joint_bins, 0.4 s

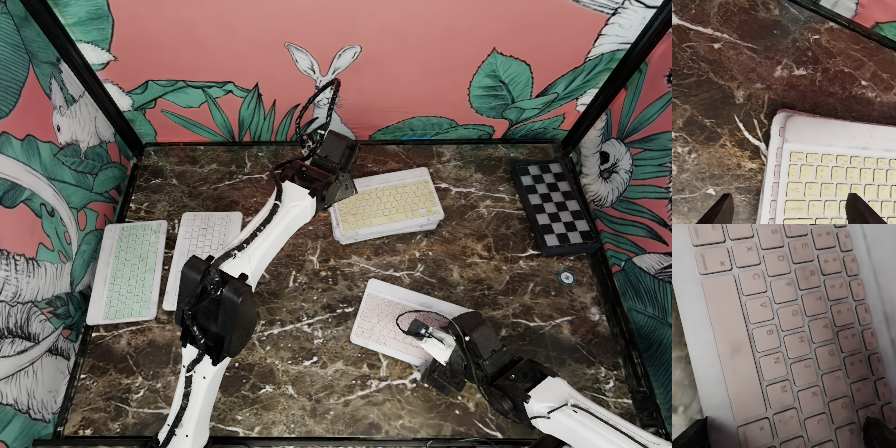R joints 34 69 20 -10 -4 -25, 205 -155 21, 38 33 -86, 82 -55 16, 87. L joints -27 136 125 -47 -14 -45, 532 61 117, 55 -3 -84, 30 -93 23, 66. Camera 38 31 865, 48 2 -88, 0 -100 -2

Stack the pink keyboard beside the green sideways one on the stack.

130 120 133 115 124 130 247 128 128 128 128 128 128 185
